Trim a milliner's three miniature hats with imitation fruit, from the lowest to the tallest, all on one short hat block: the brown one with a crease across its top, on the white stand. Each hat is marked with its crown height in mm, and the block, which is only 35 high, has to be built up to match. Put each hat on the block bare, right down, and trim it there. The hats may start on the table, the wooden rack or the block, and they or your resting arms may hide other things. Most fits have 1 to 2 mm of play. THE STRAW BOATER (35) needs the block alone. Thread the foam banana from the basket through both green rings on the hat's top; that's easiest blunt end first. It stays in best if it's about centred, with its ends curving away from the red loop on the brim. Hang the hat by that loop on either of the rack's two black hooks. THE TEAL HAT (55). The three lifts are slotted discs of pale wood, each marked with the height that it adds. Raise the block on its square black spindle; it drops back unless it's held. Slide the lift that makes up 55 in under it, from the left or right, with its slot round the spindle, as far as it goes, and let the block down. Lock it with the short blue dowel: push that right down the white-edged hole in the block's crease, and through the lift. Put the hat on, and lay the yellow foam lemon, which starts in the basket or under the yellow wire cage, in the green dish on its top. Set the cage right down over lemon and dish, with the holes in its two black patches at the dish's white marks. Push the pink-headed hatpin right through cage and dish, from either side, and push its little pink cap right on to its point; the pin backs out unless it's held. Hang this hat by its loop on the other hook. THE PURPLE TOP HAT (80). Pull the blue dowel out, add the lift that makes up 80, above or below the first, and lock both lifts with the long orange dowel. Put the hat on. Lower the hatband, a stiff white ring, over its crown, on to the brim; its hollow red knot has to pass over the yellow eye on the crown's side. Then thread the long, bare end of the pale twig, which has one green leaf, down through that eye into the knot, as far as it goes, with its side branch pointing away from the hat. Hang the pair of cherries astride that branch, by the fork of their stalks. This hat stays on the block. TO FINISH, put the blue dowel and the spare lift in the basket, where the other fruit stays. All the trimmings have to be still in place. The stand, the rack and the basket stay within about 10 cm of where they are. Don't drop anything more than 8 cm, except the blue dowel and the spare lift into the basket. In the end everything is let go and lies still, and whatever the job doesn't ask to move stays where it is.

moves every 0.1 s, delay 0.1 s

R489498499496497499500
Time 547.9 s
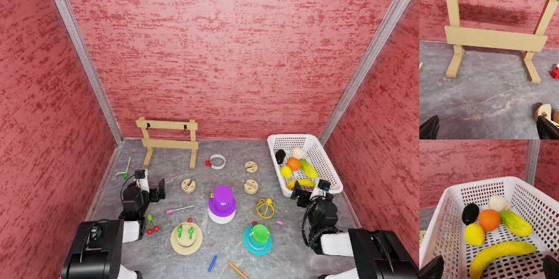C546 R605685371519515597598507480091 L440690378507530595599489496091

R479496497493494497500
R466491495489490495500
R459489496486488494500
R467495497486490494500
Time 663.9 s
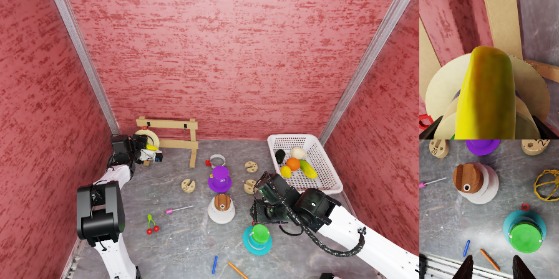C546 R542666332473589537596525509035 L426676419512541590476590463076

L504510503
L504511503
L504511502
L504512500497500499490
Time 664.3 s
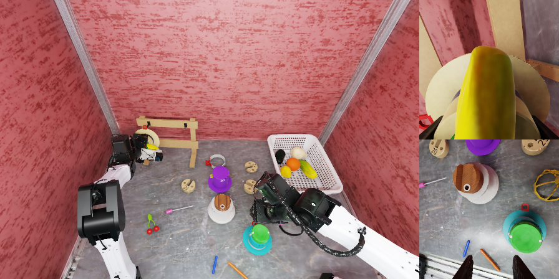C546 R542666332473589537596525509035 L426676420512539591476590464076

L504512499496500499490
L504512498496500499490
L504512498496500499490
L504512498496500499490
L504512498496500499490
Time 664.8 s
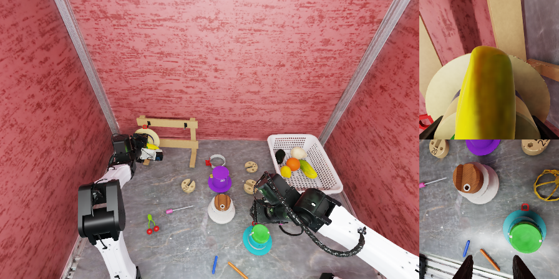C546 R542666332473589537596525509035 L426676420511539591476590464076

L504512498496500499490
L503512497496500499490
L501507497
L498493498
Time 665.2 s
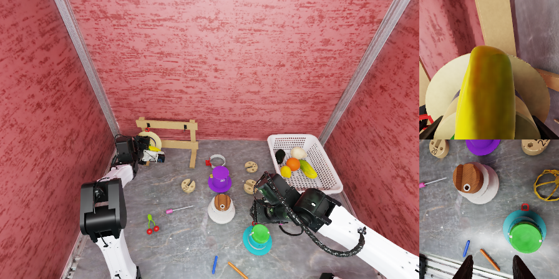C546 R542666332473589537596525509035 L428681420512543589477589460077

L498494498
L498494498
L498494498
L498494498
L498494498
L499494498
L500494499
L500495500
L500496500
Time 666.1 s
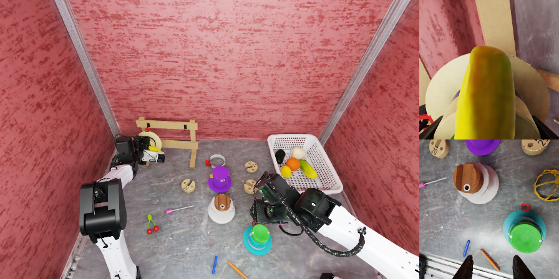C546 R542666332473589537596525509035 L428680420512544589477589460077

L500496501
L500496501
L500497501
L500497501
L500497501
L500498504505501500490
L500500506509501500490
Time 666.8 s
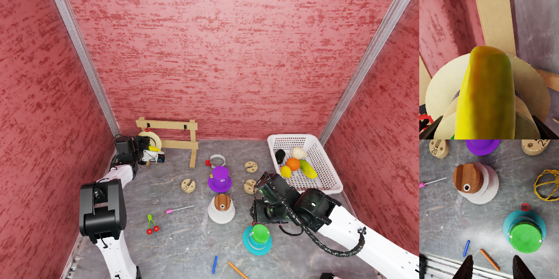C546 R542666332473589537596525509035 L428680420512543589477589460077

L500502509512501500490
L500504511514501499490
L500506514515501499490
L500510515515501498490
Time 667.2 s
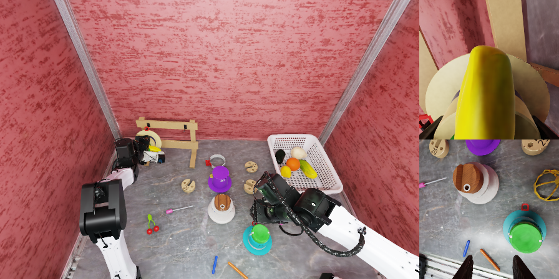C546 R542666332473589537596525509035 L428679421512534593477592470077

L500509514515501498490
L500508513515501498490
L500506512515501499490
L501505512515501499490
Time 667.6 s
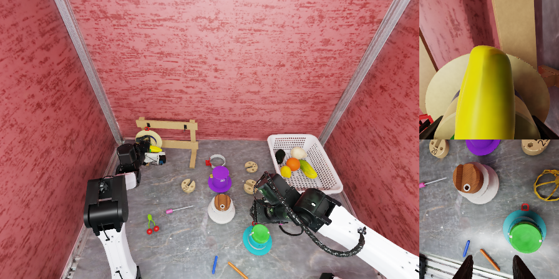C546 R542666332473589537596525509035 L428681424512521597477596482077

L501505512515501499490
L502504511515501499490
L501504511516501499490
L501504512516501499490
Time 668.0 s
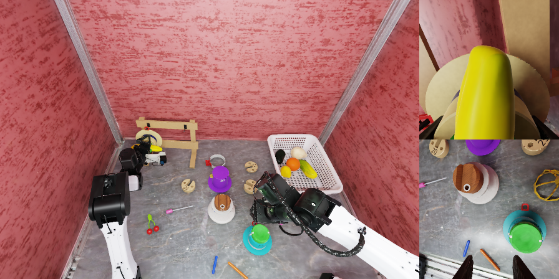C546 R542666332473589537596525509035 L428682426512508599478597495077

L501503512516501499490
L501499513516501499490
L501498509512501499490
L501499506508501499490
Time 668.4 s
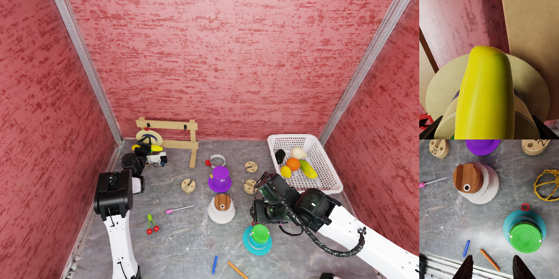C546 R542666332473589537596525509035 L427683429512495599478597508077

L502500504505501499490
L502502504503501499490
L502503505
L501503505
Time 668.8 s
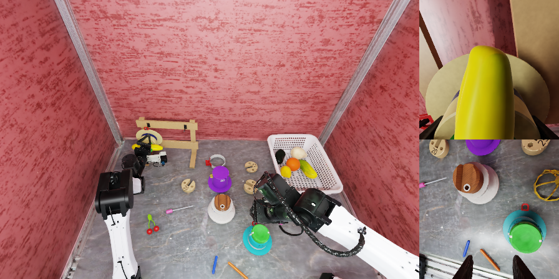C546 R542666332473589537596525509035 L427682429513491599479597511077

L501503504
L502503502
L501503501
L501503501
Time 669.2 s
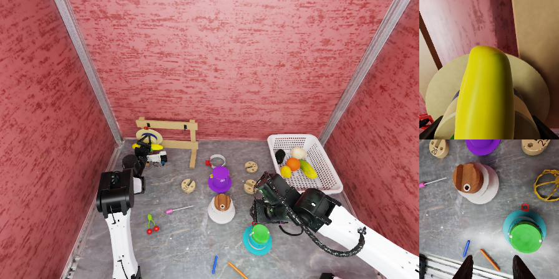C546 R542666332473589537596525509035 L427682430513489599479597514077

L501503500
L501503500
L501503500
L501503500
L500503500
L500503500
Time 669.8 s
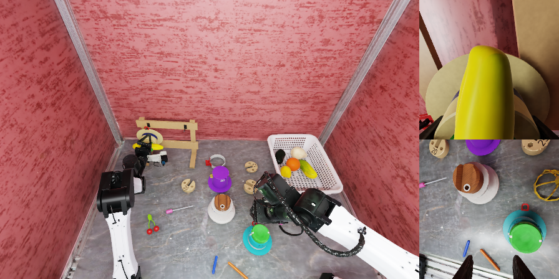C546 R542666332473589537596525509035 L428682430513488598479597514077

L499503500
L499503500
L499502500
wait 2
L499501500499499500516
L499501500499499500516
L500502500499499500512
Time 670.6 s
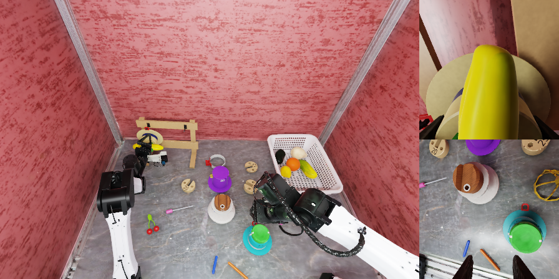C546 R542666332473589537596525509035 L428683430513489598479597514085

hold
hold
hold
hold
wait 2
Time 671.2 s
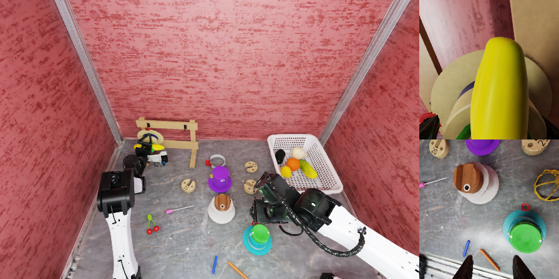C546 R542666332473589537596525509035 L428683431513489598480597514090

hold
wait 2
L497502485
L495503470
L493502458
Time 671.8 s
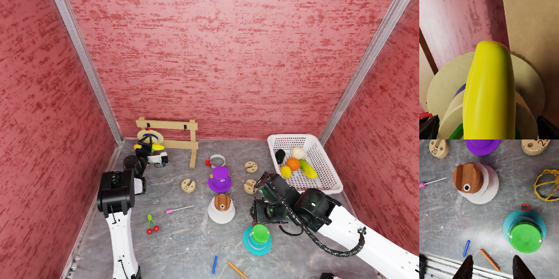C546 R542666332473589537596525509035 L428685429513491599480597511091

L492494455
L490493459504501501500
L493485465505501500500
L498479470506502498500
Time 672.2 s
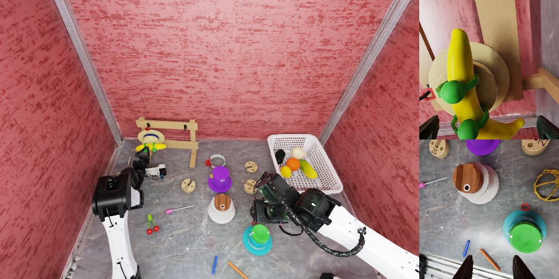C546 R542666332473589537596525509035 L426692415511497599481598505091

L506479477503502493500
L510482482500501489500
L515488485496500483500
L519494485492500479500
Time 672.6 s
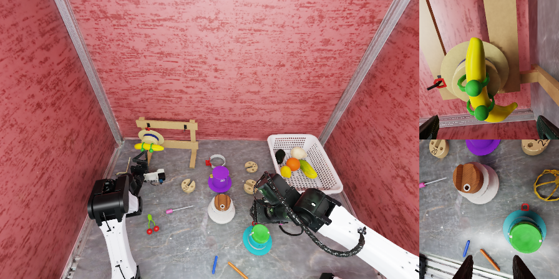C546 R542666332473589537596525509035 L428690408511497599486599504091

L522500485489499476500
L520504485486498474500
L518506485485497474500
L518508485485497473500
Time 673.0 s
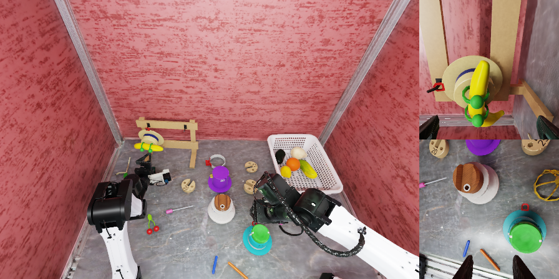C546 R542666332473589537596525509035 L436690403512506599507600493091

L518510484484497473486
L519511484483496473486
L519511484483496473492
L520510483484496473500
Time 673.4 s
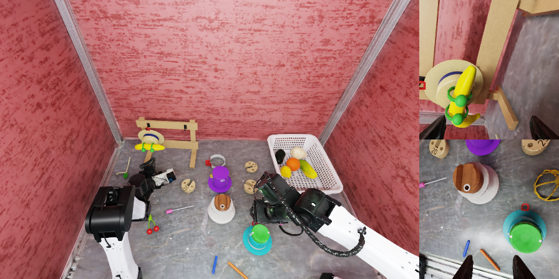C546 R542666332473589537596525509035 L443692398512518597530593479078

L519512482483497473500
L520513482483497473500
L520512482483497473500
L522511482483497473500
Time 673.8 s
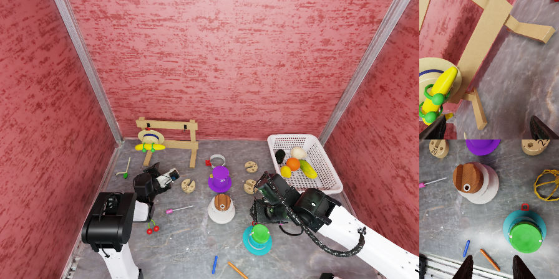C546 R542666332473589537596525509035 L449695394516530594551579466078

L522512481483497473500
L522511481483497473500
L523511481483497473500
L524510480483498472500
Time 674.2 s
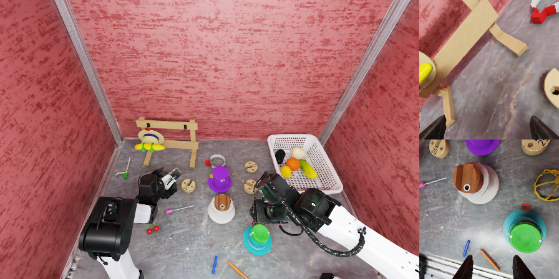C546 R542666332473589537596525509035 L456698388521541588571556457078

L526509480483498472500
L526508480484499473500
L520505485488500479500
L518504487489500481500
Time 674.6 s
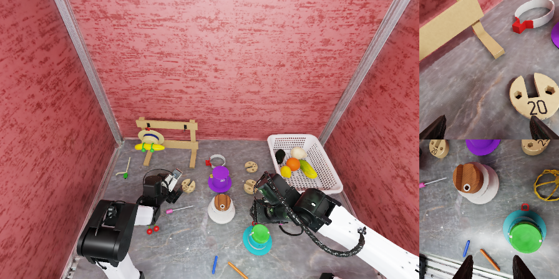C546 R542666332473589537596525509035 L462701384528548583581534453078

L516502488491500483500
L517500488492501484500
L516499489493501485500
L512497492495501489500
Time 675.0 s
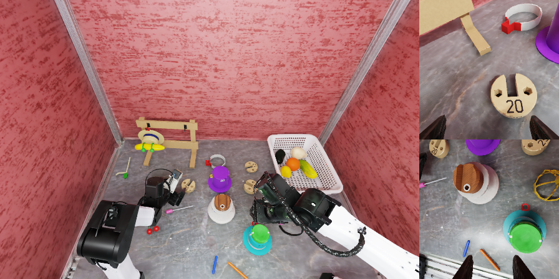C546 R542666332473589537596525509035 L466704381534551579586516452078

L511497493496501490500
L511497493496501490500
L512498492496502489500
L512498492496502489500
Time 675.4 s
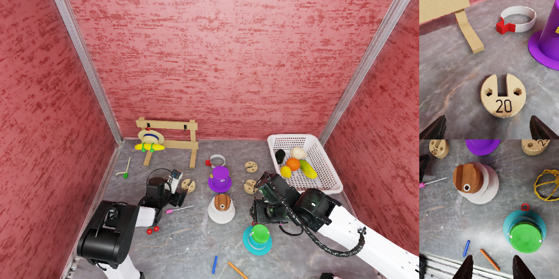C546 R542666332473589537596525509035 L468704380537552577588507453078

L510497493497502492500
L508496495499502494500
L506495496500502496500
L505495497500502496500
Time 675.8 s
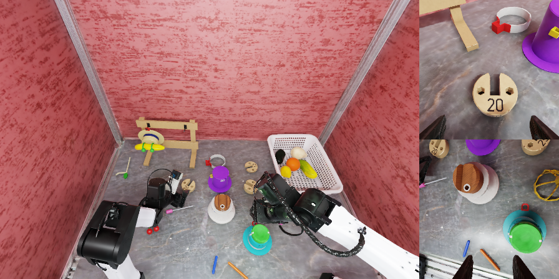C546 R542666332473589537596525509035 L469705379539553575588502453078

L505495498501502497500
L505494498501502497500
L504495498501502498500
L503495499
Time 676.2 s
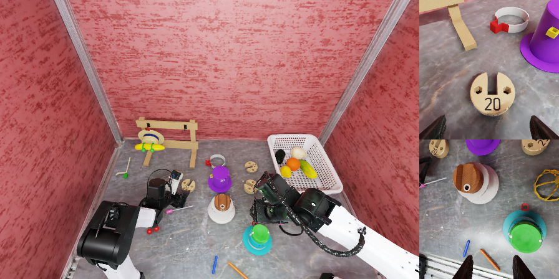C546 R542666332473589537596525509035 L470704378541552575588500452078

L502497500
hold
hold
hold
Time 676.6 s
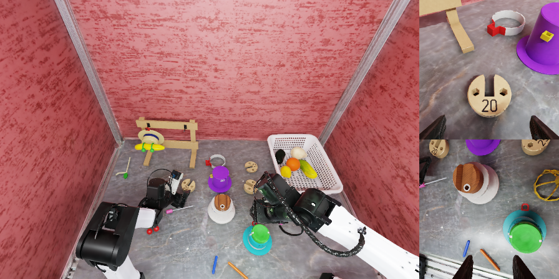C546 R542666332473589537596525509035 L471704378542552575587500451078

hold
L505509508
L509518514
L509520515
L506518519
L504509523504497500500
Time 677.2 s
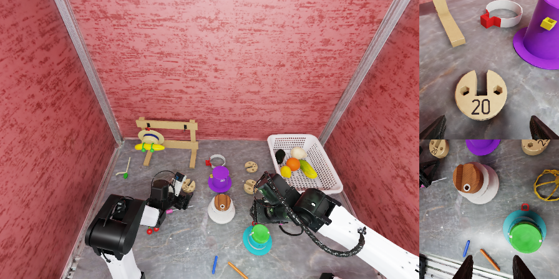C546 R542666332473589537596525509035 L474710378544554572586498449078

L504507524505497500500
L503509521503497500500
L502508518503497501500
L500504515502497501500
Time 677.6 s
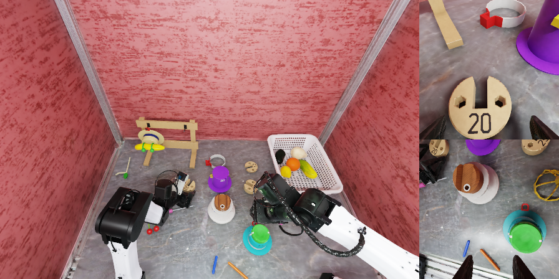C546 R542666332473589537596525509035 L476713382544552573586498450078

L499504513502497501500
L499506512502497501500
L500509513
L500510513
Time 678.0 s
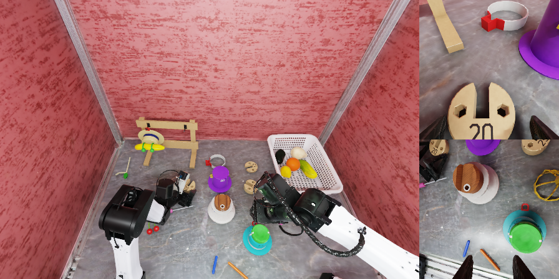C546 R542666332473589537596525509035 L477714384543551574587499450078

L500508513
L499505511
L498504510
L497503508
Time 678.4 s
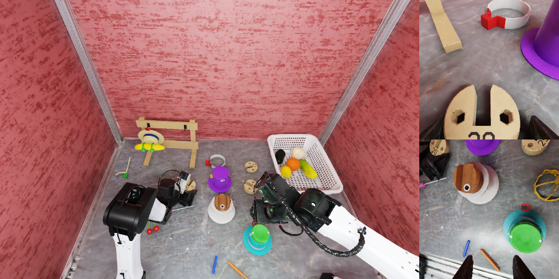C546 R542666332473589537596525509035 L478716386543551574587499450078

L497504508
L497504507
L497504507
L497503506
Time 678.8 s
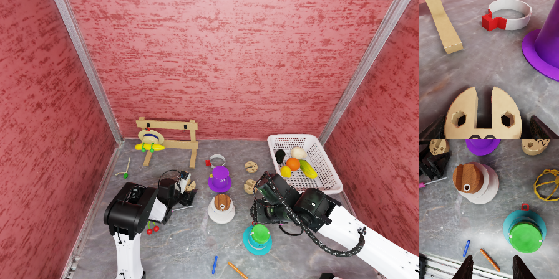C546 R542666332473589537596525509035 L477716387543551575587500451078

L498502504
L499501502
hold
hold
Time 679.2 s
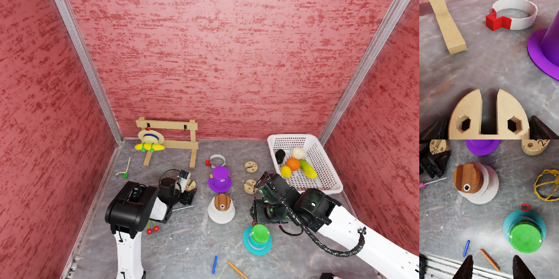C546 R542666332473589537596525509035 L477717388541551576588501452077

hold
hold
L500500499499501500476
L500500499499501500476
L500500499499501500487
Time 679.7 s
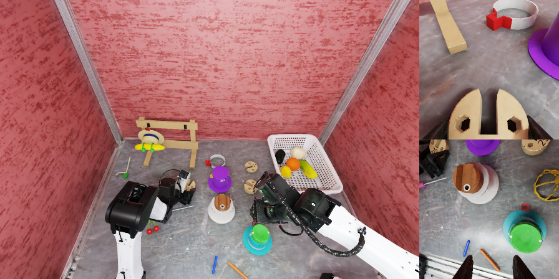C546 R542666332473589537596525509035 L477717388541551576588501452066

L500500499499501500489
L500500500499501500489
L501500499499501500489
hold
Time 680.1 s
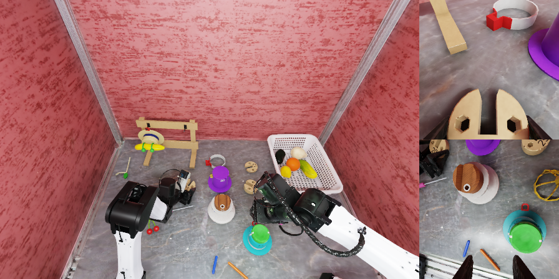C546 R542666332473589537596525509035 L477717388541551576588500452065

hold
hold
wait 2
R498500503503496501540 L496491492
R496500506506493503540 L492482485
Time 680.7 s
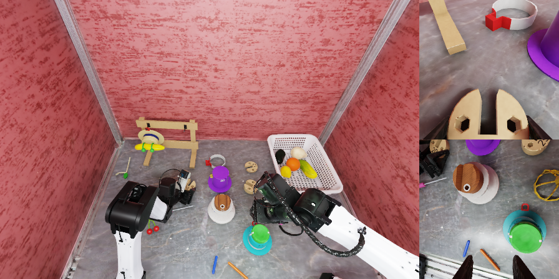C546 R541665332473589537596525509053 L477717388542551575587500451065

R493501511510487505532 L492476478500504500490
R491500513513483507511 L492473478502507500490
R487497516516480508506 L498481480502513500490
R483495517518478509500 L505490479501519501490
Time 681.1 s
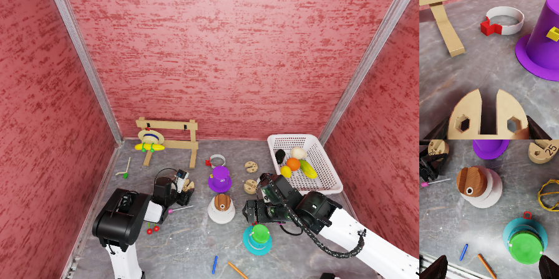C546 R541668334467586540594527520084 L476709383546551573585499448065

R482494518519476510500 L510495477501524501490
R481493519520476510500 L513495476501527501490
R481492518520475510500 L515490477502528500490
R479490517521475510500 L516485479504529499490
